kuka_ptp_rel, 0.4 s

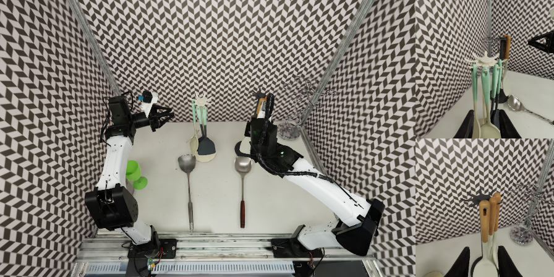R joints 43 81 82 -13 56 11, 382 -141 402, 96 -23 -13, -23 -97 -2, 29. L joints 10 93 93 -18 73 20, 420 216 397, 44 -89 -9, -90 -44 -3, 29. Camera -111 57 883, 63 1 -78, 0 -100 -2

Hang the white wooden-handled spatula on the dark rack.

END
